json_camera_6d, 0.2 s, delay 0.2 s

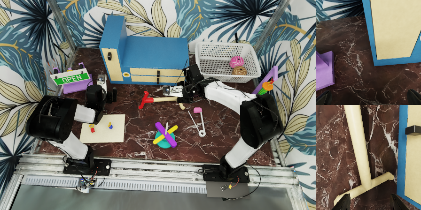R 100 -51 917, -37 9 92, 0 -99 10, 47. L -277 -88 952, -4 -57 82, 99 10 12, 90. Camera 848, 2 -52 -86
{"right": {"position": [0.100, -0.051, 0.917], "rotation": [-0.929, -0.040, -0.368, 0.002, -0.995, 0.102], "gripper": 0.047}, "left": {"position": [-0.277, -0.088, 0.952], "rotation": [0.154, -0.816, -0.558, 0.987, 0.101, 0.123], "gripper": 0.090}}

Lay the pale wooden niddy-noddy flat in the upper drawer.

{"right": {"position": [0.084, -0.048, 0.918], "rotation": [-0.923, 0.056, -0.381, -0.112, -0.986, 0.127], "gripper": 0.046}, "left": {"position": [-0.277, -0.088, 0.952], "rotation": [0.154, -0.816, -0.558, 0.987, 0.101, 0.123], "gripper": 0.090}}
